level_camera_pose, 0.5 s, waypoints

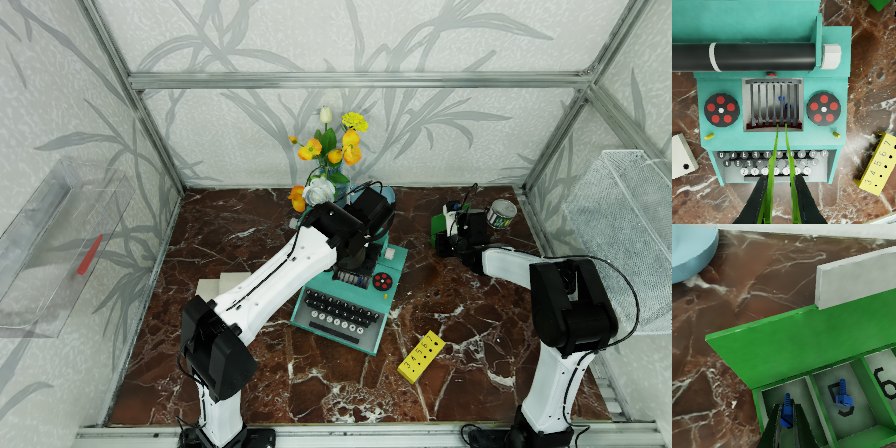R 308 831 587, -9 70 71, 99 1 12, 11. L 40 667 404, 14 94 32, 93 -1 -36, 19. Camera 873, 0 79 61, 100 0 0
R577708397491570571599501512011 L510667351514594532593499464019

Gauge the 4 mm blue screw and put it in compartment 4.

R577710395492571570599500512026 L510667351514594532593499464018
